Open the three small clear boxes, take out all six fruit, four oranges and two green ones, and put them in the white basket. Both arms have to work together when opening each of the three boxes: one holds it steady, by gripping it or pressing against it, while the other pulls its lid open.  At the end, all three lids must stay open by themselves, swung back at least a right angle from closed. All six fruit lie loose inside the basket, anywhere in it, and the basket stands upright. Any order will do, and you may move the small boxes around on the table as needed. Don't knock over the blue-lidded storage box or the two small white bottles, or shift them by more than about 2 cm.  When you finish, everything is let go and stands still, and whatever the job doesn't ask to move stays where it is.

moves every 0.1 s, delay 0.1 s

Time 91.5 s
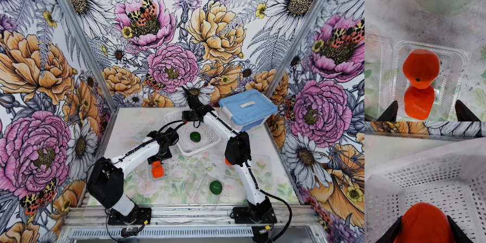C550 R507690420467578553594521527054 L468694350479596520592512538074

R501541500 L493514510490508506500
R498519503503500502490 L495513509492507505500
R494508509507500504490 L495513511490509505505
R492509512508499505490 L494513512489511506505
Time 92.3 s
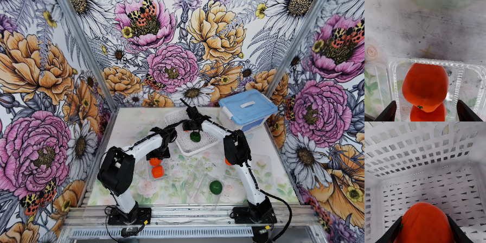C550 R508711418468580551594521526054 L463703354473596509594524524078

R497511505503500501526 L491534504498502501500
R497507505503500501522 L496526507
R498505504 L498519507
R499500503 L498515506
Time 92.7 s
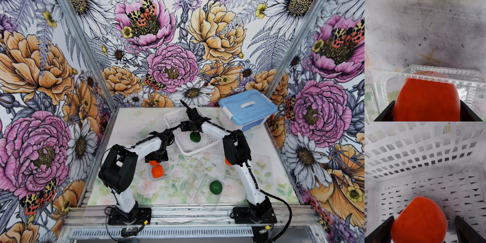C550 R508712419467578553594521527079 L461710354473596509594525522078

R499494502 L497513504
R499479502 L497512502498501501460
R499464502 L497511501497500502460
R499457503 L497510500497500502470
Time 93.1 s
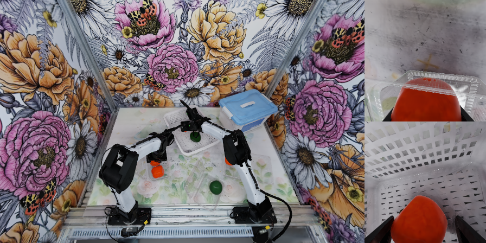C550 R508709419467579552594521527079 L461712355473596510594524522063

R499451502 L497510500497500502470
R501449499 L497508500497500502470
R501442498 L497509500497500502490
R502455498 L497508500
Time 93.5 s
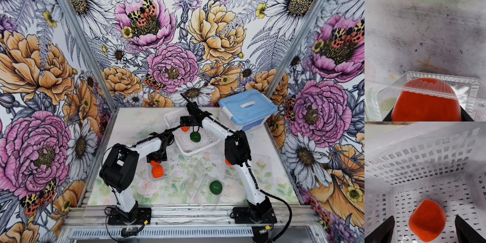C550 R507696421467578553594522527079 L461712355473596510594524522063

R513471486499495496500 L497508500
R525487473496491492500 L497508500
R532486464497487490500 L497508500
R534474465500484492500 L497505500
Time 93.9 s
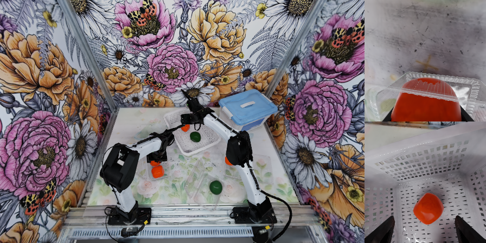C550 R511694414469583547593517531079 L461713355473596509594525522063

R534467469503483494500 L497504499
R533469471504483494500 L498503499
R532478469503482493500 L498494499
R531484467502482492500 L497484499
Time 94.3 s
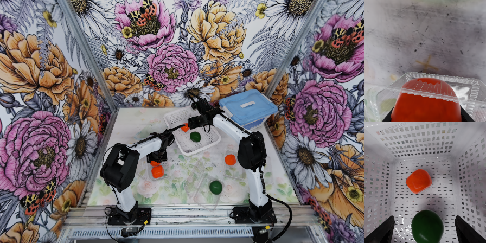C550 R522688405468585543589511544079 L461713355473596509594525522063

R531487466501482492500 L497475499
R531488467501482492500 L498463500
R530488467502482493500 L498453500
R530490467502482493500 L498446499
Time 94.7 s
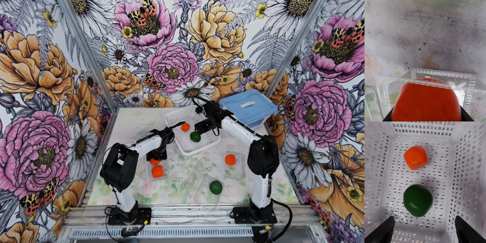C550 R531687395469588537582505557079 L461706356472596507594526522063

R523491474502485495500 L497454497
R523492474501485495500 L502462503502505501490
R526494471501483494500 L507470510503510502490
R531497465500482493500 L512471519506513503490
